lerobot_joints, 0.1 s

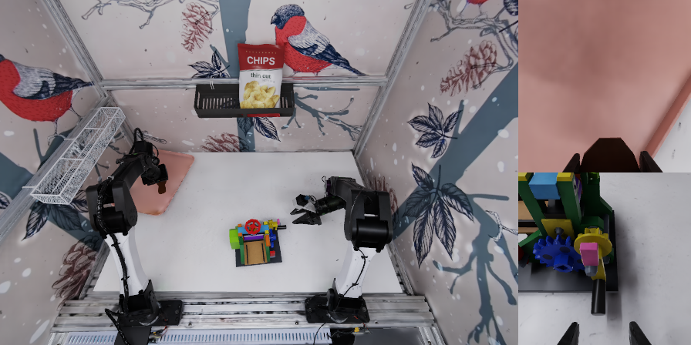R joints -6 111 70 -65 -56 -110, 301 -194 96, -8 84 -53, 100 9 0, 32. L joints 10 127 105 -44 1 -10, 518 389 78, 39 5 -92, 31 -95 8, 42. Camera -127 -58 881, 64 0 -77, -1 -100 -1
{"right_j1.pos": -5.9, "right_j2.pos": 111.5, "right_j3.pos": 69.8, "right_j4.pos": -65.2, "right_j5.pos": -55.5, "right_j6.pos": -110.5, "right_grip.pos": 33, "left_j1.pos": 10.0, "left_j2.pos": 127.1, "left_j3.pos": 104.8, "left_j4.pos": -43.7, "left_j5.pos": 1.4, "left_j6.pos": -9.7, "left_grip.pos": 43}

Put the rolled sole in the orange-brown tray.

{"right_j1.pos": -5.9, "right_j2.pos": 111.5, "right_j3.pos": 69.8, "right_j4.pos": -65.2, "right_j5.pos": -55.5, "right_j6.pos": -110.5, "right_grip.pos": 33, "left_j1.pos": 15.5, "left_j2.pos": 130.5, "left_j3.pos": 101.3, "left_j4.pos": -31.5, "left_j5.pos": -0.8, "left_j6.pos": -4.1, "left_grip.pos": 0}
